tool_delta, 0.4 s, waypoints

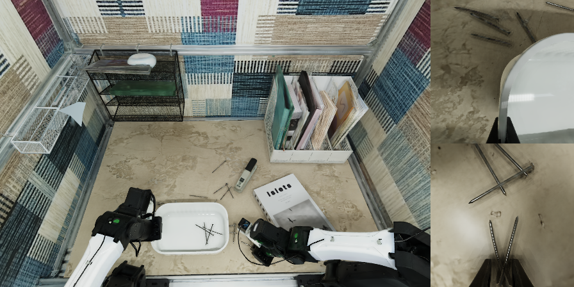R 139 869 240, -33 91 26, 59 -1 81, 24. L -195 785 265, 14 95 28, 99 -15 2, 4. Camera 886, 0 78 62, 100 0 0

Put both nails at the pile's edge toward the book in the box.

R492500512500499500476 L499500500500501500496
